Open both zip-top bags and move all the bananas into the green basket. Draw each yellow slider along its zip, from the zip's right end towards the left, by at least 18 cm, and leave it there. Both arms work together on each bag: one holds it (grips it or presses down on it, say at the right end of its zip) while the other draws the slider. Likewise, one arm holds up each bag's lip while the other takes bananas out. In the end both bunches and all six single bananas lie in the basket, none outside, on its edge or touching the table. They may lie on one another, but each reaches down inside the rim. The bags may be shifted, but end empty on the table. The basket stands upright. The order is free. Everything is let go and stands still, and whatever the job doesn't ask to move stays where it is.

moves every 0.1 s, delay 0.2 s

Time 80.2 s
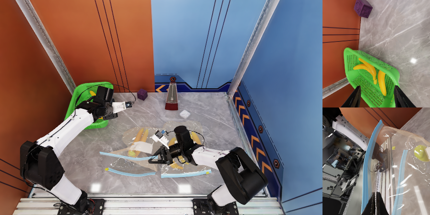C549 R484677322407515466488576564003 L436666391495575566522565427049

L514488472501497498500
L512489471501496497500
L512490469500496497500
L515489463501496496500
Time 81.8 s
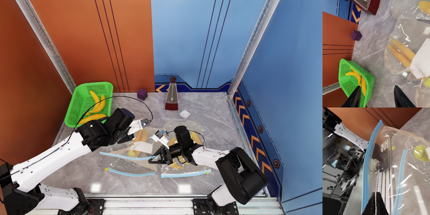C549 R484677322407515466488576564003 L463654353512572568530563429049

L499496468501500497500
L495497470501499498500
L494500467501499498500
L495502459501501498500
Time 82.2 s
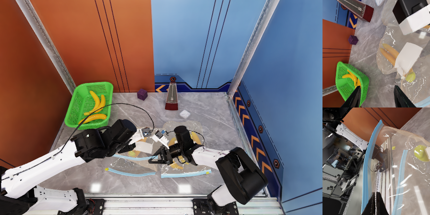C549 R484677322407515466488576564003 L467652343518571568530562427049

L493501470
L489504472502500499500
L489508470502501500500
L490512462502503501500
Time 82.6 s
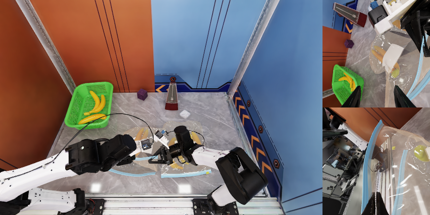C549 R484677322407515466488576564003 L469653330524571567527561425049

L490507474
L488514480504500502500
L487523481506500504500
L488530476508502506500
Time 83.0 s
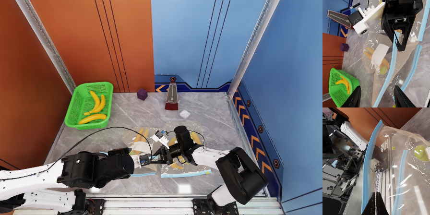C549 R484677322407515466488576564003 L470656320529571565522561424049

L490519486507500504500
L490521496510498503500
L490528501512497504500
L491538500514497506500
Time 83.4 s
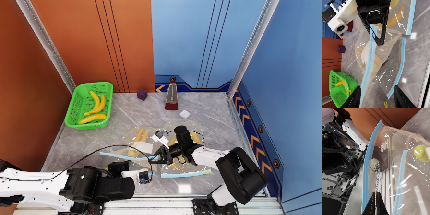C549 R484677322407515466488576564003 L468667311528569567513566426049

L495525501512498503500
L496524507513496501500
L494526511515496500500
L491536512517496502500
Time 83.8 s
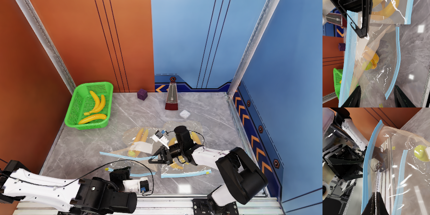C549 R484677322407515466488576564003 L467677310524565572509572431049

L493525510514497501500
L493522513514495499500
L491521517515494496500
L486530520517493498500
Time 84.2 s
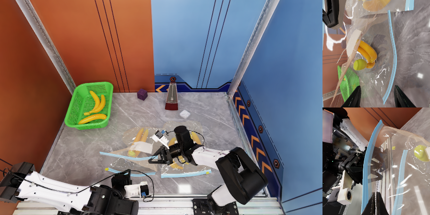C549 R484677322407515466488576564003 L464688312520558579507579439049

L487521516514495499500
L489515519514493495500
L490510522513491491500
L485513524513490492500
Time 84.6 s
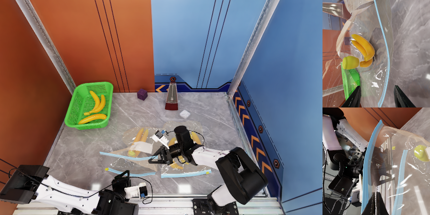C549 R484677322407515466488576564003 L461699315517550585508585448049

L485511522512491494500
L490504517510493494500
L493500516509493493500
L493498516508493494500
